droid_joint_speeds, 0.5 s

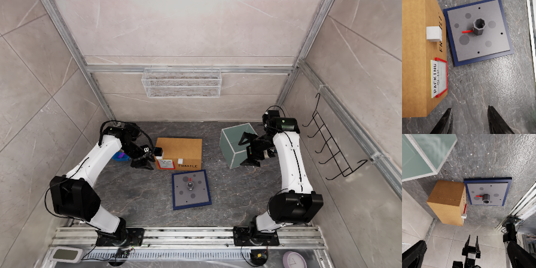R joints -3 88 99 -93 -30 88, 275 -238 291, 15 49 -86, -99 4 -15, 94. L joints -9 91 82 -78 27 82, 274 180 200, -3 -46 -89, -100 5 0, 40. Camera -131 -48 905, 65 -1 -76, 0 -100 1

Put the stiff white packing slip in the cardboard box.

[0.00, 0.00, 0.00, 0.00, 0.00, 0.00, 0.00, 0.02, -0.07, -0.06, 0.00, 0.01, 0.00, 0.58]
